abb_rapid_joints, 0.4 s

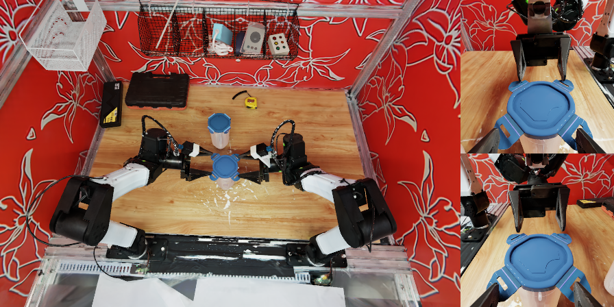R joints 22 89 36 24 -68 -25, 256 -43 152, -2 98 -18, 100 1 -2, 70. L joints -16 85 35 17 70 32, 259 72 156, 3 -98 -19, -100 -3 -3, 69. Camera -112 -10 908, 48 1 -88, 4 -100 1
T_ROB_R: MoveAbsJ [21.6,89.3,36.1,24.0,-67.8,-25.3], vmax, fine, tool0;
T_ROB_R: g_MoveTo 69.9;
T_ROB_L: MoveAbsJ [-16.2,84.9,35.0,16.6,69.8,32.4], vmax, fine, tool0;
T_ROB_L: g_MoveTo 68.9;

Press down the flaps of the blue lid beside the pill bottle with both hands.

T_ROB_R: MoveAbsJ [21.7,92.0,33.9,31.2,-67.2,-24.6], vmax, fine, tool0;
T_ROB_R: g_MoveTo 70.3;
T_ROB_L: MoveAbsJ [-16.2,89.0,33.3,21.8,71.3,32.8], vmax, fine, tool0;
T_ROB_L: g_MoveTo 70.1;
